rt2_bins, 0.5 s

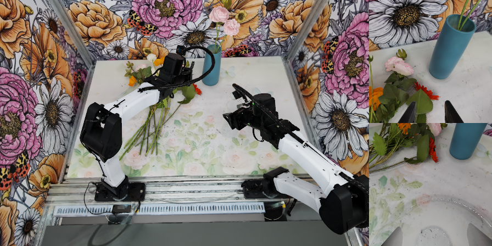R 282 -163 170, 66 45 -60, 55 -84 -2, 72. L 461 18 221, 77 -39 -50, -37 -92 13, 32. Camera -160 22 888, 48 1 -88, -1 -100 -2

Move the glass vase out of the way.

0 151 99 114 128 128 86 121 95 170 106 158 190 158 154
